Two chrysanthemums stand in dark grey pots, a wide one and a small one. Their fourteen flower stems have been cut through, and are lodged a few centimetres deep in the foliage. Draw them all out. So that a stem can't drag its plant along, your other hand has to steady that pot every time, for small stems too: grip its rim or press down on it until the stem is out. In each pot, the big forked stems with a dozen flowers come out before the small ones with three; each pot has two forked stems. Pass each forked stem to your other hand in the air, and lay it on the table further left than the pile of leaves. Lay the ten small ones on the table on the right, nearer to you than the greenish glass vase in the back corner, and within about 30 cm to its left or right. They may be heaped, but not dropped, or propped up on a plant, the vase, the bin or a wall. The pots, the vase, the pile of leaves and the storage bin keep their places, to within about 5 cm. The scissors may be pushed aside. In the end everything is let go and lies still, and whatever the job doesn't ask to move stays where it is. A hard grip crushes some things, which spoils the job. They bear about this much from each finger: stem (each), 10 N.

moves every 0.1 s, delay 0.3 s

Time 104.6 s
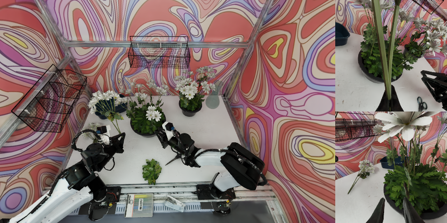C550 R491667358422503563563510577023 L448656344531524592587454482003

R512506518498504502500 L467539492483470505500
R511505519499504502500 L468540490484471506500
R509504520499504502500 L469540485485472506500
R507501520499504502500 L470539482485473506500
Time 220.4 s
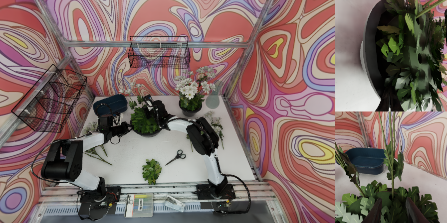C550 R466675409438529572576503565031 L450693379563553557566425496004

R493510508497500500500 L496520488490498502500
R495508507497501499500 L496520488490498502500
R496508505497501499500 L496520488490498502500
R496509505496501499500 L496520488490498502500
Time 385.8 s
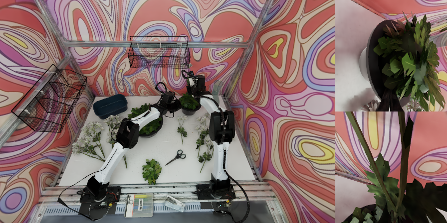C550 R548662451490542590594474523005 L533690425570548553562423487003

R478511446477492484500 L494526493493499506500
R487506441479496490500 L494526493493499506500
R509504440481504493500 L494526493493499506500
R525510440480510495500 L494526493493499506500
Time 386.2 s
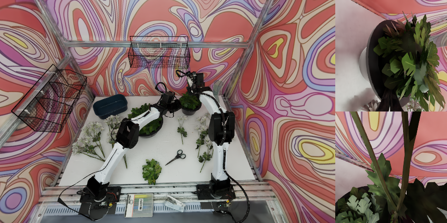C550 R543663443496558581585459532005 L533690425570548553562423487003

R525515438481512497500 L494526493493499506500
R523519437482514499500 L494526493493499506500
R519523437483514500500 L494526493493499506500
R515527436483513501500 L494526493493499506500
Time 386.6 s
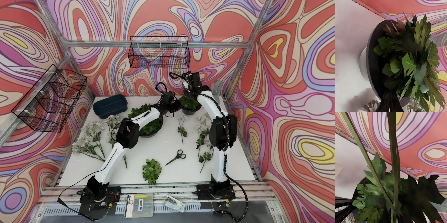C550 R542659431498564577584459536005 L533690425570548553562423487003

R514531436483514502500 L494526493493499506500
R515533438484514502500 L494526493493499506500
R515533438485514503500 L494526493493499506500
R514534437485514503500 L494526493493499506500
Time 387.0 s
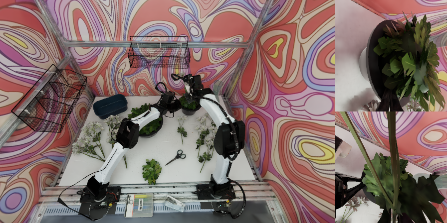C550 R544659418503569573588464531005 L533690425570548553562423487003

R514533439486514503500 L494526493493499506500
R513534439485513503500 L494526493493499506500
R514536439485513502500 L495526493493499506500
R514537440484512502500 L494526493493499506500
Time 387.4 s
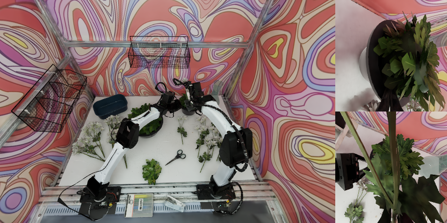C550 R544662404504573568593472524005 L533690425570548553562423487003

R515538439483512502500 L494526493493499506500
R515539438482512502500 L494526493493499506500
R515540438482511501500 L494526493493499506500
R514542437481510501500 L494526493493499506500
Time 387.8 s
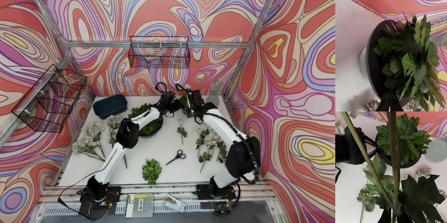C550 R543667391503576565596480518005 L533690425570548553562423487003

R514543436480509501500 L494526493493499506500
R514542438480509501500 L494526493493499506500
R513543437479508501500 L494526493493499506500
R513544436478508500500 L494526493493499506500
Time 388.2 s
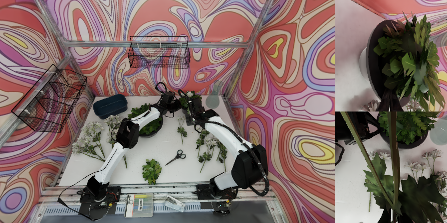C550 R543672378502580559598488513005 L533690425570548553562423487003

R513544436478507500500 L494526493493499506500
R514545435477507499500 L494526493493499506500
R515545434477507499500 L494526493493499506500
R515543436477507498500 L494526493493499506500
